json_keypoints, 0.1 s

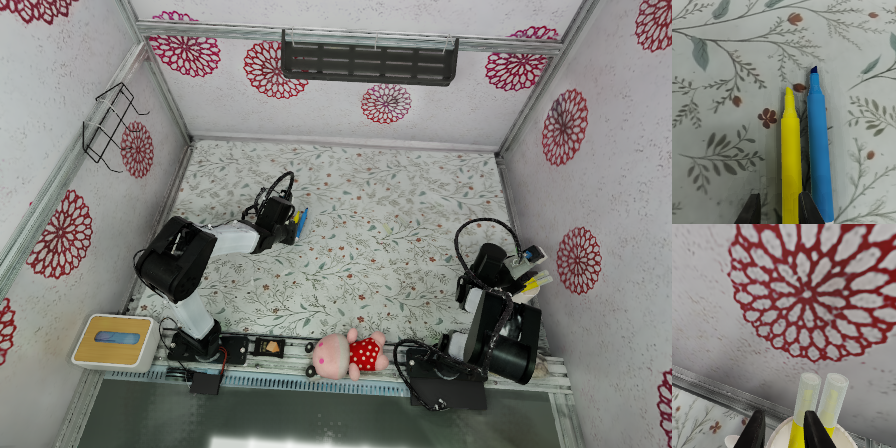R 230 -516 130, 33 -91 -24, -94 -35 2, 25. L 367 150 44, 62 -12 -78, -20 -98 0, 23. Camera -193 -28 983, 53 3 -85, 6 -100 1
{"right": {"points": [189.6, -406.3, 158.6, 250.6, -507.9, 129.2, 208.6, -523.5, 130.0]}, "left": {"points": [293.0, 164.8, 137.4, 362.4, 128.7, 43.9, 371.2, 171.2, 44.0]}}

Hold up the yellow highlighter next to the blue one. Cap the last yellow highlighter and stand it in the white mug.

{"right": {"points": [186.7, -398.6, 168.0, 247.7, -500.1, 138.3, 205.8, -515.7, 139.3]}, "left": {"points": [293.0, 164.9, 137.4, 362.6, 129.0, 43.9, 371.3, 171.3, 44.1]}}
